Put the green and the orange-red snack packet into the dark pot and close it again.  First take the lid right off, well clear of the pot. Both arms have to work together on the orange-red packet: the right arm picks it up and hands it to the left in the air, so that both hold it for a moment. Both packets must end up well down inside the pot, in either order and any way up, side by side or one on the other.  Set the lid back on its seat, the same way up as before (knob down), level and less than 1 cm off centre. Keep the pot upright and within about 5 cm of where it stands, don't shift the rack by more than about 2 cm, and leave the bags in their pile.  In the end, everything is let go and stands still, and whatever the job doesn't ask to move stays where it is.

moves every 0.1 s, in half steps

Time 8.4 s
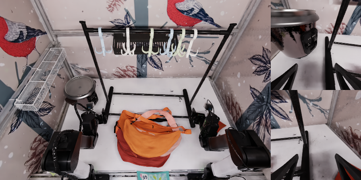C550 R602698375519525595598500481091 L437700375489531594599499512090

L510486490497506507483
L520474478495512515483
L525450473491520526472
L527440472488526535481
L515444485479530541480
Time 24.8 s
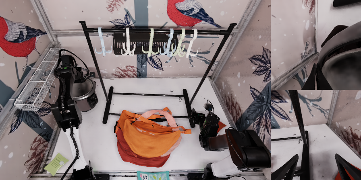C550 R602698375519525595598500481091 L407678428500575566500566425000

L505494475492502500500
L504494477492502500500
L504496477492502500500
L504486489500502500500
L504476501508502500500
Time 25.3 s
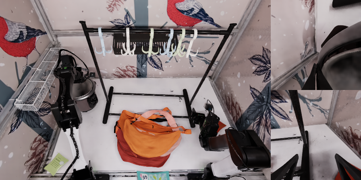C550 R602698375519525595598500481091 L407678428500576565500565424000

L506466497508502500500
L504454491510502500500
L505454483506502499500
L506454476502502500500
L509454472
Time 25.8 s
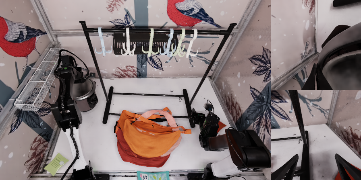C550 R602698375519525595598500481091 L407678428500575566500566425000

L508454468498502500500
L508454470
L507454474
L506454476
L504454479
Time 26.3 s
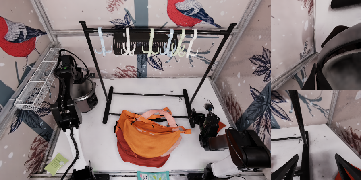C550 R602698375519525595598500481091 L408678426500577564501564423000

L504454481
L504454481
L503458485
L504458489506502501500
L501462494508502500500
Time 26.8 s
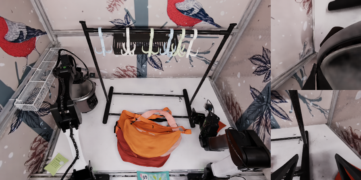C550 R602698375519525595598500481091 L409676423501579562501562421000

L500464498509502502500
L497468507511500502500
L496470513513500504500
L495472517515500503500
L495472517515500503500
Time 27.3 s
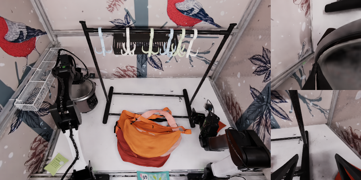C550 R602698375519525595598500481091 L409675421501579561501561421000

L495474517513500502500
L497482515511500502500
L498490513506500501500
L500492508
L503496504
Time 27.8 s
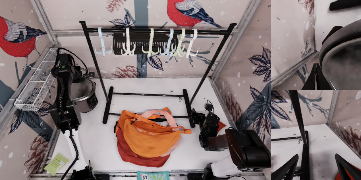C550 R602698375519525595598500481091 L408673423500576564500564424000

hold
hold
hold
hold
hold
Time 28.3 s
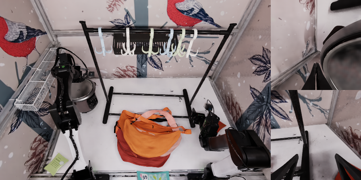C550 R602698375519525595598500481091 L408672424500576565500565424000

L502504500
L502504500
L502506500
L502508500
L500510498
L500508498
L500512492496500499500
L499514486492500500500
L499518484489500498500
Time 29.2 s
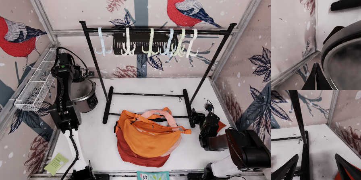C550 R602698375519525595598500481091 L408672423500576565500565424000

L501522482487500498500
L499522486490500500500
L496522491490500500500
L497524493492500502500
L497528493492500502500
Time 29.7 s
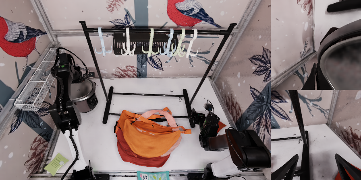C550 R602698375519525595598500481091 L409673421501578562501562422000

L496536491492502502500
L494538489492500502500
L494528489
L495518487
L495520483
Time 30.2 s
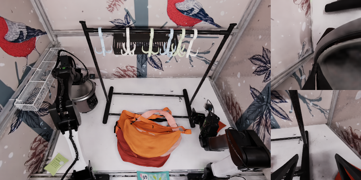C550 R602698375519525595598500481091 L409676421501579562501562421000

L494528481
L495528483492500502500
L495528483492500502500
L495528483490500502500
L495528483490500502500
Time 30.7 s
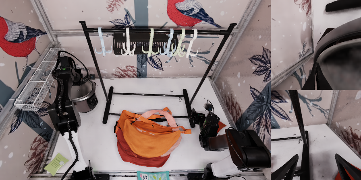C550 R602698375519525595598500481091 L409676421501577563500563423000

L495528483490500500500
L495528483490500500500
L495526483490500500500
L495518487492500502500
L497506493
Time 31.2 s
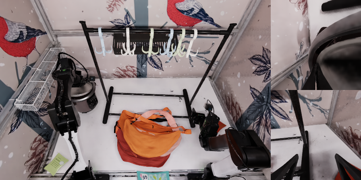C550 R602698375519525595598500481091 L409679419501580560501560420000

L499502496
hold
hold
hold
hold
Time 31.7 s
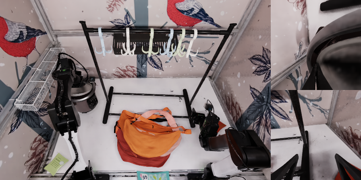C550 R602698375519525595598500481091 L408680418501581559500559419000

L498496502
L500500498
L500504492
L502508489
L500504488
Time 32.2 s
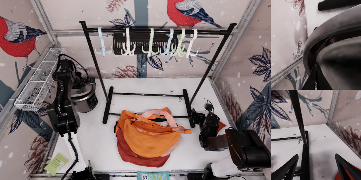C550 R602698375519525595598500481091 L409681416500581559500559419000

L499504494
L500506492
L500508490
L502510487
L501512484
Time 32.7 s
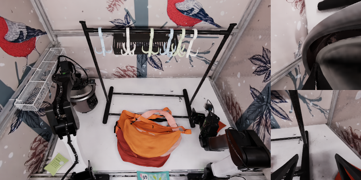C550 R602698375519525595598500481091 L408681415499580561500561420000

L502514481
L503514485
L502514489
L501514494495502497500
L501514496495502497500
L501514496495502497500
L501514496495502497500
L501514496495502497500
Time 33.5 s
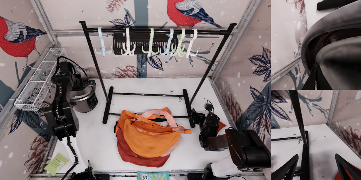C550 R602698375519525595598500481091 L409681413499579561499561421000

L501514496
L501514496
L501514496
L501512496
L502512498
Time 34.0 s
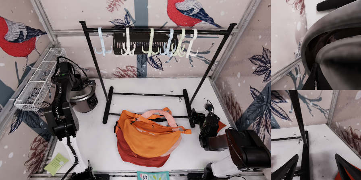C550 R602698375519525595598500481091 L409681413500579561499561421000

L500506498
L500498500
L500488500
L501478504
L500464508
L500450510506498501500
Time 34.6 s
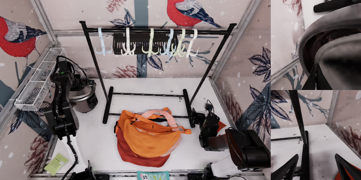C550 R602698375519525595598500481091 L409680411501582557500557417000

L500432502515498501500
L500422492521498502500
L502414469533496504500
L504398448545496503500
L505396460548496505500
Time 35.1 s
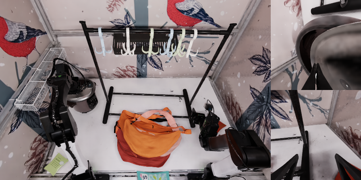C550 R602698375519525595598500481091 L409677401501581558502558419000

L502392469554496506500
L501402473560498507500
L504410471558498505500
L503402463562496506514
L505404462565496508506
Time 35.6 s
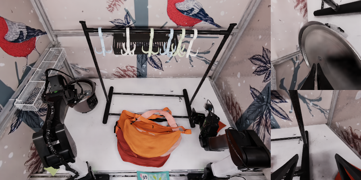C550 R602698375519525595598500481091 L410672387499569572505572431006

L504404467565498510500
L505414460563496510500
L503412461567496511506
L505416462565496510507
L506426466561498511511
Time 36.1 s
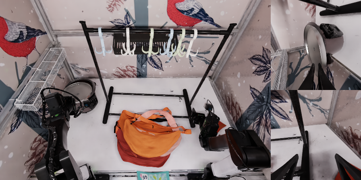C550 R602698375519525595598500481091 L411670373494550586506587450010

L505438475555498510507
L506446478549498509500
L506448480544498508500
L505440493538500507500
L506444499536500507530
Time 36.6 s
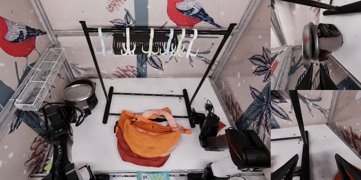C550 R602698375519525595598500481091 L411674366491539592507592462021

L505438505536502509530
L505438505539502511516
L505434505539500511500
L505430505539500513500
L505430505539500513500
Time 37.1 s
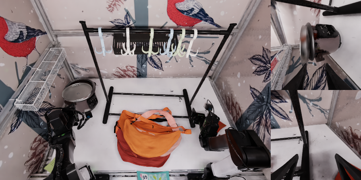C550 R602698375519525595598500481091 L412678364491535593507594466044

L503428507537500513500
L502426510535500512500
L502420512533502512500
L502420512531502512500
L502424510529502511500
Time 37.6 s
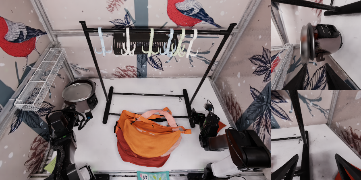C550 R602698375519525595598500481091 L412677364490531595507595469044

L502426510529502511500
L502432510526502509500
L502444510522502508500
L500460508516500507500
L499472506509500506500
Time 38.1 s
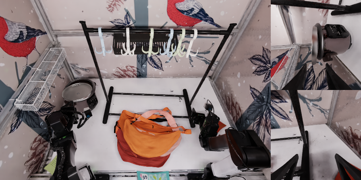C550 R602698375519525595598500481091 L412670365490522597504598479044

L496480503507500505500
L498488502
L498492502
L500496502
hold
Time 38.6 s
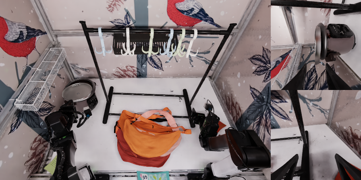C550 R602698375519525595598500481091 L412669365490519598502598481044

hold
hold
hold
hold
L499506506498498500487
L501508514498498500487
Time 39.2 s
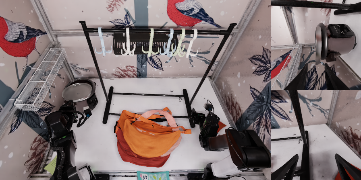C550 R602698375519525595598500481091 L413668366490519598502598482036

L501512524498498500493
L499514529
L494510534
L492506534
L489500527
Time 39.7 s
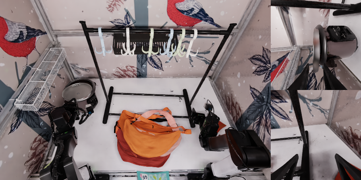C550 R602698375519525595598500481091 L413671372491521597502598480032

L490500522
L492500520
L492502522
L494504520
L493504518
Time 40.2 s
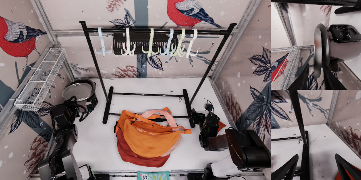C550 R602698375519525595598500481091 L413671375490520598501598480032

L495504517
L494506520
L495506515
L494506509
L495504505
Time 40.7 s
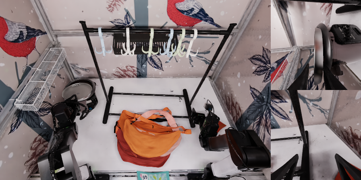C550 R602698375519525595598500481091 L412671378490519598501598481032

L496504503
L496506503
L496506503
L496506503
L498504500
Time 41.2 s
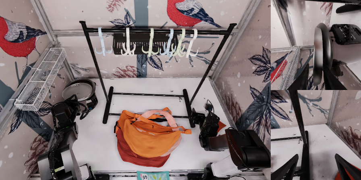C550 R602698375519525595598500481091 L412672378489519598502598481032

hold
hold
hold
hold
L500500500500502500468
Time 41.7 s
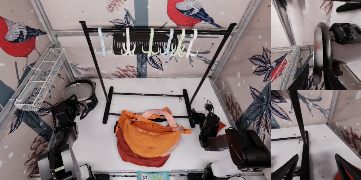C550 R602698375519525595598500481091 L412672378489520597502598480023

L502500500500502500468
L500498500500502500487
L500496500500502500487
L500494500502502500487
L502492500
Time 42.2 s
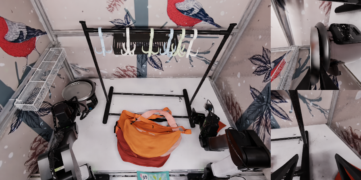C550 R602698375519525595598500481091 L412673378489521597503598479014

L502492502
L502492502
L500492502
L500492500
L500492500
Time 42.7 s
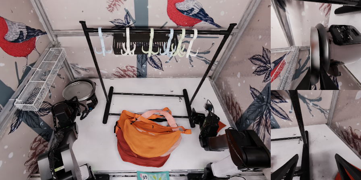C550 R602698375519525595598500481091 L412673378490521597503598479014

L500492500
L500492502
L500492500
L498492500
L498494500
L500494500
L500496500
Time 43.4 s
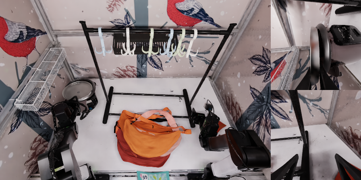C550 R602698375519525595598500481091 L412672378490520597503598480014

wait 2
L500478498
L500458498
L500434492500496500490
L501426485498494500490
L499448472491484498490
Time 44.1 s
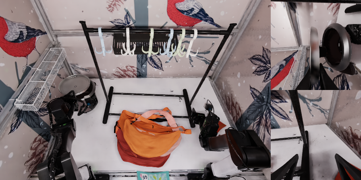C550 R602698375519525595598500481091 L412657378489513599500599487014

L492478461487474494490
L489514445482460491490
L484534436480450490490
L478542427482442491490
L471554422480436492490
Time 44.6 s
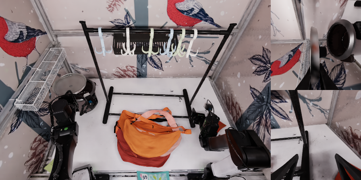C550 R602698375519525595598500481091 L414649370473512596503599488014

L464562419478434490490
L461560416478432492490
L461564414478430492490
L463568413478430492490
L463584415476430490490
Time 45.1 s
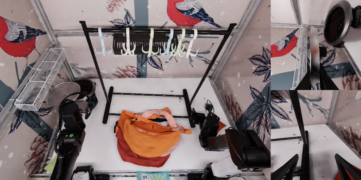C550 R602698375519525595598500481091 L413652356442518580514598487014

L463594415473430489490
L465606415473432487490
L468612417471432487490
L471618426474442491490
L475620432477452496490
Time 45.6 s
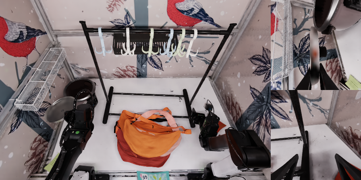C550 R602698375519525595598500481091 L411668347424533556529594485014

L478596441482464501490
L480598451483474505490
L485598462485480507490
L488606468487484509490
L489576474490488510490
